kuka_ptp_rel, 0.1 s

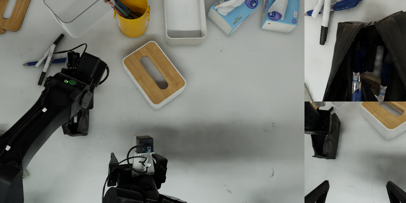R joints 75 93 59 -24 35 66, 189 42 125, 68 28 -68, 11 -95 -28, 88. L joints -23 110 74 -49 -25 -25, 360 227 50, 24 37 -90, 8 -93 -36, 18. Camera 153 6 868, 23 -2 -97, 0 -100 2

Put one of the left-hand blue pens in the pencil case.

R: GRIP(88.7)
L: PTP_REL {A1 0.07, A2 0.03, A3 0.05, A4 -0.01, A5 0.00, A6 0.06}
L: GRIP(24.8)
